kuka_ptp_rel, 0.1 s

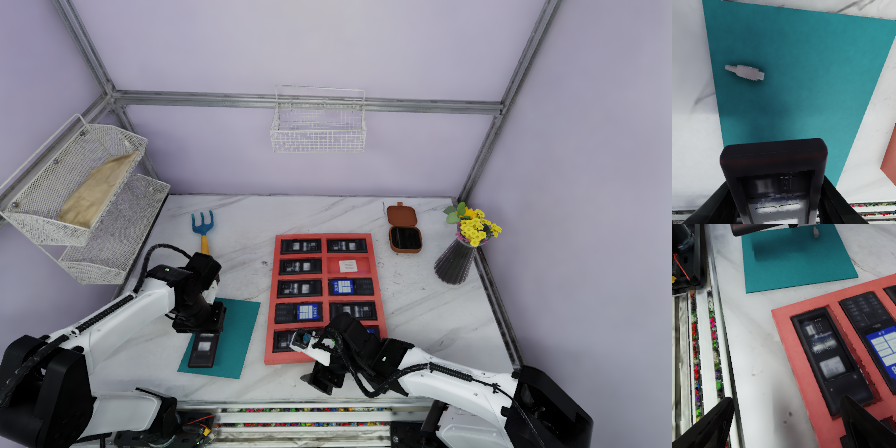R joints 57 69 31 -8 -13 -15, 141 -14 88, 16 68 -72, 97 -23 0, 80. L joints -13 78 49 -60 -1 -15, 211 253 73, 3 0 -100, 2 -100 0, 55. Camera -98 -54 862, 65 0 -76, 3 -100 3

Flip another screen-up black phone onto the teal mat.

R: PTP_REL {A1 0.05, A2 -0.07, A3 -0.04, A4 0.04, A5 0.05, A6 0.06}
R: GRIP(79.9)
L: PTP_REL {A1 0.00, A2 0.00, A3 0.00, A4 0.00, A5 0.00, A6 -11.26}
L: GRIP(39.7)
